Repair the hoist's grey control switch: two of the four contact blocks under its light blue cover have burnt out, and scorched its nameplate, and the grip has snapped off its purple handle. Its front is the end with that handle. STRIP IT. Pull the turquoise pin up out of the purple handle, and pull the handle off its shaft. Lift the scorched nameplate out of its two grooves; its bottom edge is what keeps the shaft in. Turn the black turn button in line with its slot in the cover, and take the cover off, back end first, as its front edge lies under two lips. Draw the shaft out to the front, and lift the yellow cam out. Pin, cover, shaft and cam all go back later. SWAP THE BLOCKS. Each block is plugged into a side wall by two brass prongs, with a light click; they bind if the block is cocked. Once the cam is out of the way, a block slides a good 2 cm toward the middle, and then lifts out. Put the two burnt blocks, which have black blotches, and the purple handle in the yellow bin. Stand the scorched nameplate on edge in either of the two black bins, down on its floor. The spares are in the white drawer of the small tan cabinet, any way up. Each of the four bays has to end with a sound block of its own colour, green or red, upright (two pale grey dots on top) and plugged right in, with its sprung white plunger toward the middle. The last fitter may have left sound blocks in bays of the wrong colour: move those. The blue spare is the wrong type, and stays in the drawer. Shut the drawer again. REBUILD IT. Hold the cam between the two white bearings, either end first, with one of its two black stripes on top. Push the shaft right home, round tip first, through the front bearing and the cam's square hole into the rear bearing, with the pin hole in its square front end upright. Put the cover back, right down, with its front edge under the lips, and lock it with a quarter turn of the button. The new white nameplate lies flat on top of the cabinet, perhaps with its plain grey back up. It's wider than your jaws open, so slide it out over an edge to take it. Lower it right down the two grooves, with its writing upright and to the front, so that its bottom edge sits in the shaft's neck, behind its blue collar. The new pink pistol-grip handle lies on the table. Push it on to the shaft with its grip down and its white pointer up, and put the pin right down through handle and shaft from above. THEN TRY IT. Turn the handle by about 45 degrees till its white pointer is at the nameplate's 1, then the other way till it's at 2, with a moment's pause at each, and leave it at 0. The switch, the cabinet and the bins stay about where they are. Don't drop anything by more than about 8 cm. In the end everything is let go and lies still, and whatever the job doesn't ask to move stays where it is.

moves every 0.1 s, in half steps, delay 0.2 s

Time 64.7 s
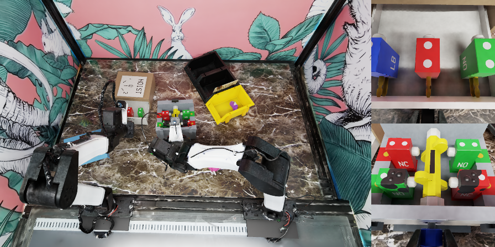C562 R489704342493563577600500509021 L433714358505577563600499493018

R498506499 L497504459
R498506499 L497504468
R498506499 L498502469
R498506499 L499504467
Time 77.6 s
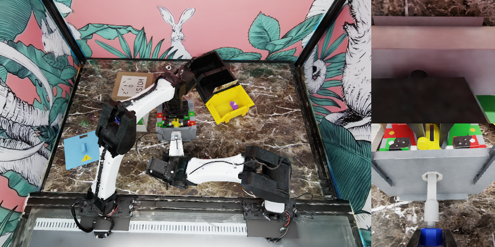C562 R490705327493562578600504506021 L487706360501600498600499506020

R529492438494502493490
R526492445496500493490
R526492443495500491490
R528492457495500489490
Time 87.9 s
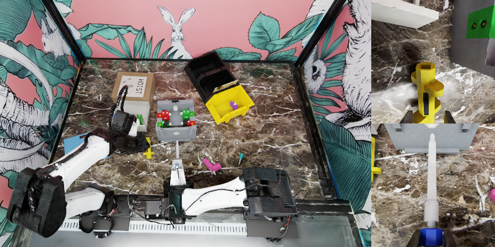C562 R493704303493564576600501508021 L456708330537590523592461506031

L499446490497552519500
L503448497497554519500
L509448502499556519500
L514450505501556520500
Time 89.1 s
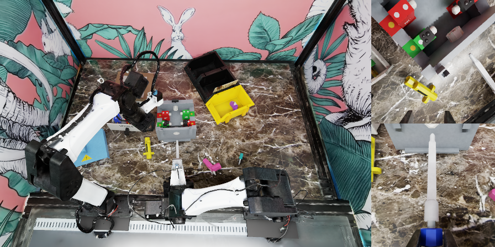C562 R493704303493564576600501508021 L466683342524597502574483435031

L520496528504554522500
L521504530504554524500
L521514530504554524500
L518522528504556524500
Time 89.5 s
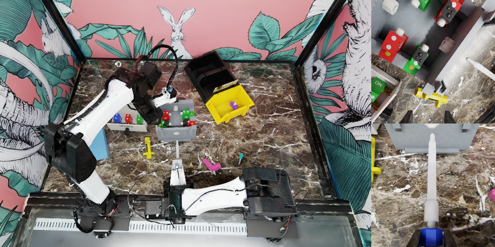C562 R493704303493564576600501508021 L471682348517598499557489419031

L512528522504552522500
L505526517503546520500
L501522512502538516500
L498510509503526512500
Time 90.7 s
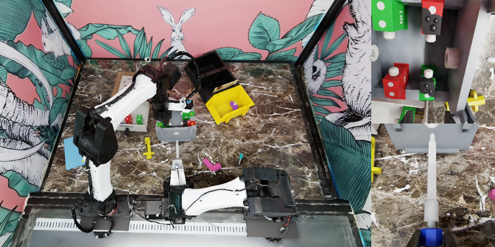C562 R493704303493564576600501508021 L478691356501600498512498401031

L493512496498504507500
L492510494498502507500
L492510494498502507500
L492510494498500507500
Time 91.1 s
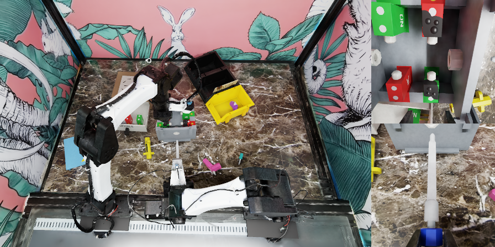C562 R493704303493564576600501508021 L478692357500600500508500400031

L494508493497500505500
L495506495
L495502497
hold
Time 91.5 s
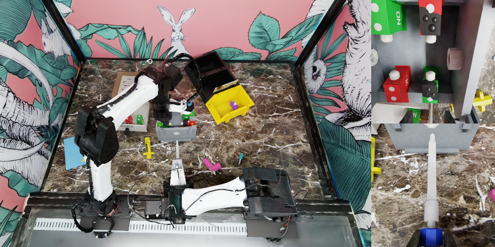C562 R493704303493564576600501508021 L478693356498600499507499400031

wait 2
L501518502
L503538503
L503544503
L506538509
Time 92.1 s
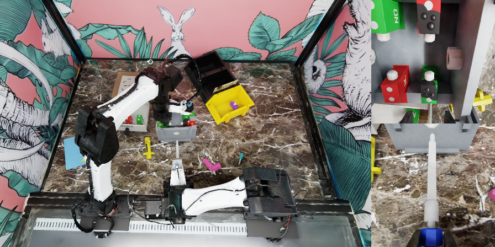C562 R493704303493564576600501508021 L477695355497600498507498400031

L508528512505500496500
L508524512505500496500
L505524509505500496500
L505526509
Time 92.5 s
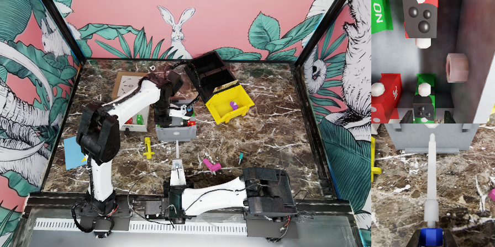C562 R493704303493564576600501508021 L477701355497600497507497400031

L504524505
L501520502500500500500
L499514498
L499508496
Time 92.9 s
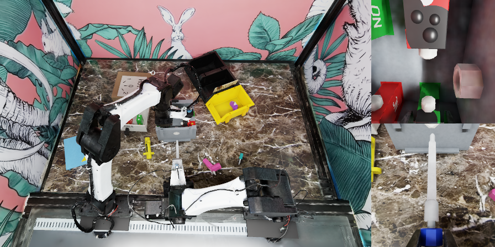C562 R493704303493564576600501508021 L477705356497600500507500400031

L498506494
L498504494
L498504494
L500504494
L500504494496500499486
L498502494496500499486
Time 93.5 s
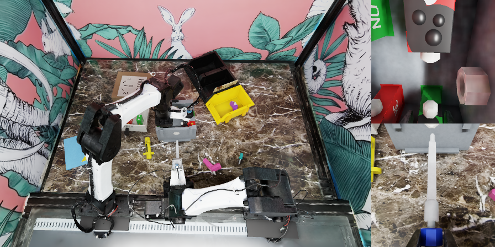C562 R493704303493564576600501508021 L477706357497600500507500400031

L501500496498500499493
hold
hold
hold
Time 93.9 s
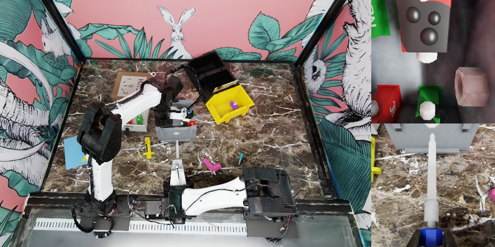C562 R493704303493564576600501508021 L477706356497600499507499400020

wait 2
L513498501500500494500
L522496504501500489500
L522496504501500489500
L530494504501500489500
L535494505501502489500
L540494504501502489500
L545494504500500492500
L549494503500500494500
L550494501499500496500
L544494501499498498500
L530494502
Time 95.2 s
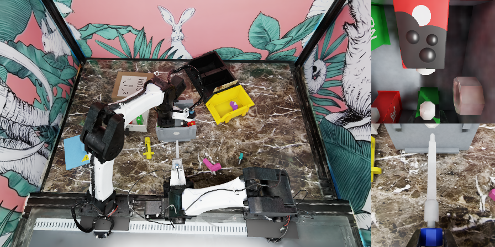C562 R493704303493564576600501508021 L480706356497600498506499400020

L518494504
L512494505
L512494505
L512494505
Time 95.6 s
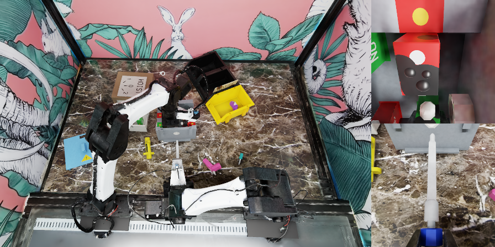C562 R493704303493564576600501508021 L484706356496600498506498400020

L512494505
L512494505
L508494506
L504494505
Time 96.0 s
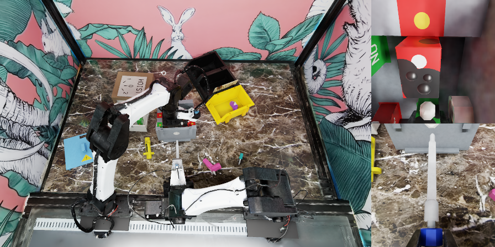C562 R493704303493564576600501508021 L484706356496600497507498400020

L502494506
L502494506
L500494506
L500496506
L499496504
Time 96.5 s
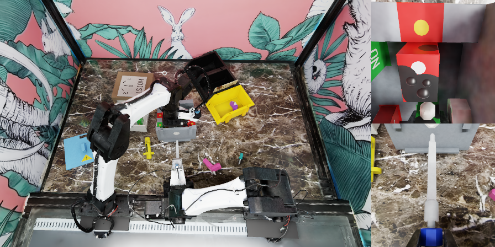C562 R493704303493564576600501508021 L485706356497600497507497400020

L499496502
L499496502
L499496502
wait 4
L498482501502500501480
L496466499502500501480
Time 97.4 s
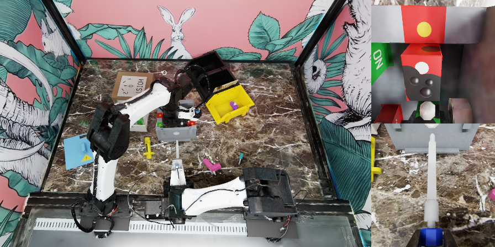C562 R493704303493564576600501508021 L485706356498600498507498400020

L496432501502500499481
L495402497501498498490
L524392504504490484490
L550396507505484474490
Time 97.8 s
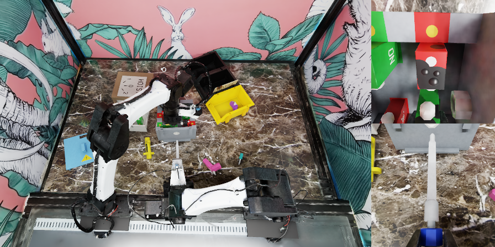C562 R493704303493564576600501508021 L487698358499600500507500400020

L569424510504480468490
L580450511501480466490
L584476512498482469490
L590500519496482470490
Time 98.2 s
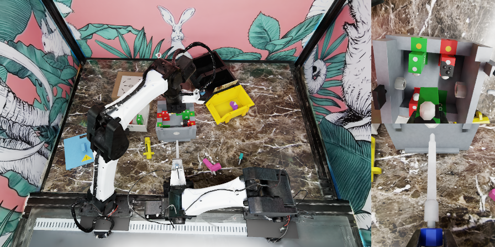C562 R493704303493564576600501508021 L493684362511599508515506401020

L597510528498482469490
L598508533501482466490
L604506538505482465490
L605506542508480462490
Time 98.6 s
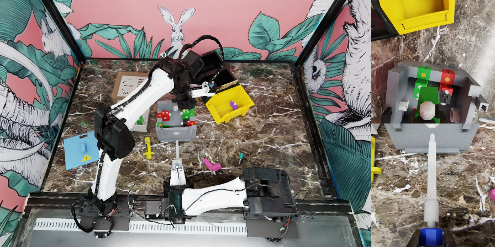C562 R493704303493564576600501508021 L505682365523597510524504403020

L607508543508480462490
L605516544510480460490
L606524546510482460490
L604528546510482460490
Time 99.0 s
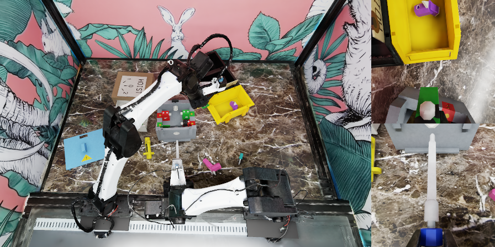C562 R493704303493564576600501508021 L518683370535592516533503406020

L597546544510482460490
L590562540510482460490
L567548532508486469490
L556538530510492475490
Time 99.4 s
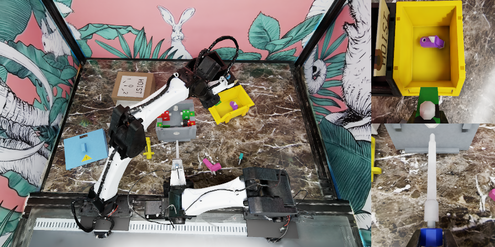C562 R493704303493564576600501508021 L529688374547585523542501409020

L548530531511496478490
L535522522508500483490
L531536514505500488490
L528542511504502493490
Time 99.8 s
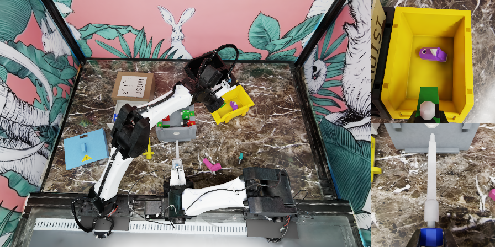C562 R493704303493564576600501508021 L535695377552581527547500412020

L527544509502502493490
L525536508502502493490
L522532506502502493490
L522524506504502493490
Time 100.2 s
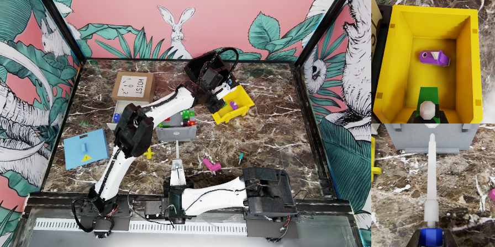C562 R493704303493564576600501508021 L537701379553580528548499412020

L522524506504502493490
L522530504502502493490
L519534503503502495490
L519536503
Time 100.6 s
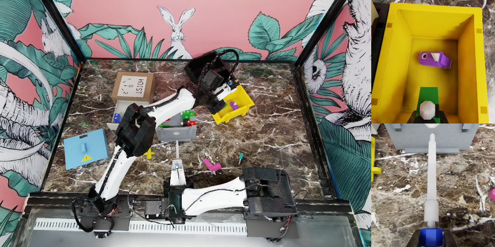C562 R493704303493564576600501508021 L538702379553580528548499412020

L518528504503502495490
L518522504503502495490
L515516502503502495514
L516512504505502495512
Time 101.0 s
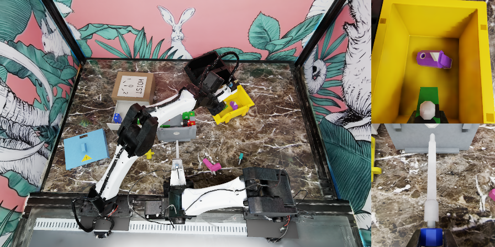C562 R493704303493564576600501508021 L538705380553580528547499412020

L516512504505502495510
L513512503503502495500
L510516499
L506516498
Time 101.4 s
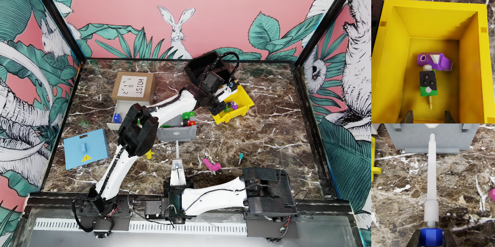C562 R493704303493564576600501508021 L539705380554579529547500412031

L503512497
hold
hold
L500496500
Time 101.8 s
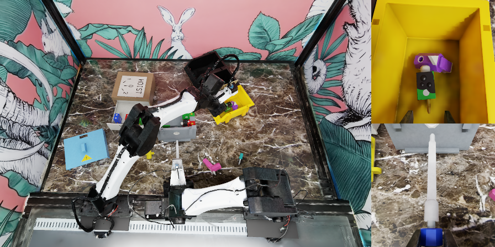C562 R493704303493564576600501508021 L540707380555579529547500412031

hold
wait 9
L488460495
L478422489
L458390482496492501500
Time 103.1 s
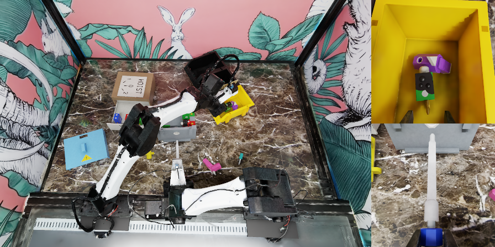C562 R493704303493564576600501508021 L540707380555578528547499412031

L443354480494484502500
L456364489499486498500
L439392496496480501500
L420428497491474506500
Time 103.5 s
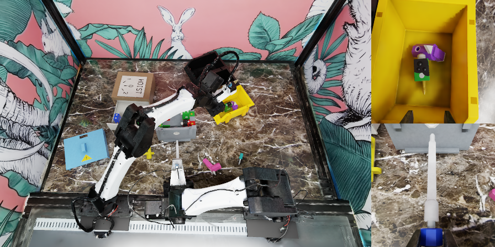C562 R493704303493564576600501508021 L536699376552581525548496412031

L401452494485468512500
L390460491483466515500
L387460487483464513500
L386464485483464513500
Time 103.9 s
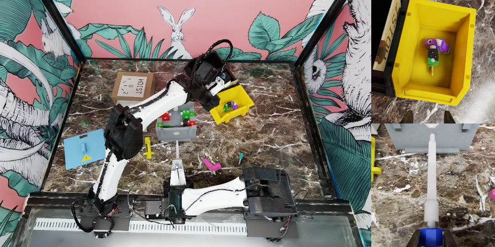C562 R493704303493564576600501508021 L527690375548584526557493418031

L386470484483464513505
L388474485483466515505
L388478483483466515500
L387482481483466515500
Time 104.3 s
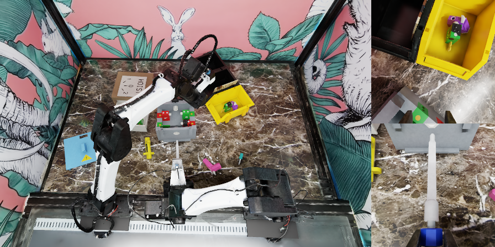C562 R493704303493564576600501508021 L511687373539589525570490429034

L386486477481466515500
L386486477481466515500
L387488479481466515500
L385492475482468517500
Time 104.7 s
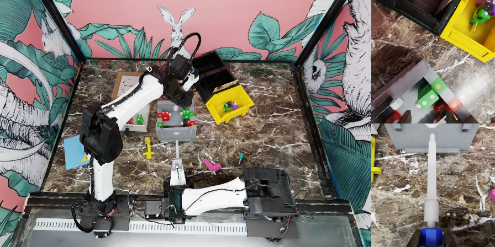C562 R493704303493564576600501508021 L496686371530593522580488442035

L387496473482468517500
L386498471482468517500
L388500470482468517500
L389502472480468518500
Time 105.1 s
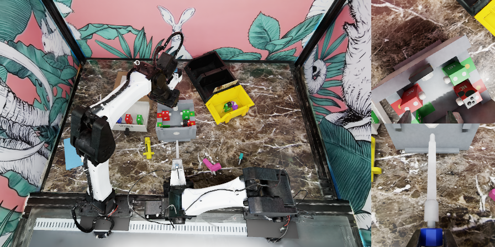C562 R493704303493564576600501508021 L481687369521596517589488456035

L390506470480468518505
L392510469480468518505
L397512466479472516500
L421504470485478514500
